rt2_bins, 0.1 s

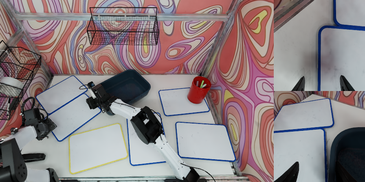R 469 201 71, 52 64 -56, 69 -70 -17, 64. L 292 424 37, 46 23 -86, 69 -70 19, 58. Camera -120 -74 868, 63 0 -77, -1 -100 0

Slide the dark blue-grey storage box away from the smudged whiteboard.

0 128 128 128 128 128 129 87 128 128 126 128 128 128 103
